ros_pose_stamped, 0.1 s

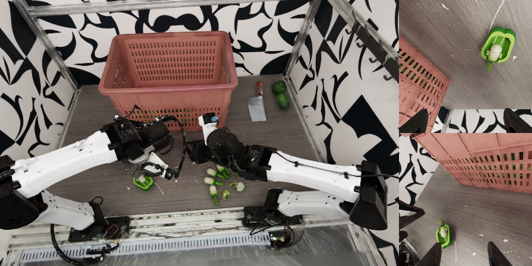R 200 -40 218, 63 61 -48, 40 -79 -47, 51. L 180 131 189, 41 15 -90, -76 60 -25, 84. Camera -186 -45 841, 57 -3 -82, -7 -100 -2
right_pose: {position: {x: 0.1996, y: -0.0402, z: 0.2175}, orientation: {x: -0.856, y: -0.085, z: -0.402, w: 0.314}}
right_gripper: {position: 0.0514}
left_pose: {position: {x: 0.1804, y: 0.1314, z: 0.1887}, orientation: {x: -0.448, y: 0.865, z: -0.029, w: 0.224}}
left_gripper: {position: 0.0844}

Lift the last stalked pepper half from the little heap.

right_pose: {position: {x: 0.1995, y: -0.0398, z: 0.2177}, orientation: {x: -0.856, y: -0.089, z: -0.399, w: 0.316}}
right_gripper: {position: 0.0521}
left_pose: {position: {x: 0.1642, y: 0.1370, z: 0.1545}, orientation: {x: -0.419, y: 0.877, z: 0.037, w: 0.234}}
left_gripper: {position: 0.0842}
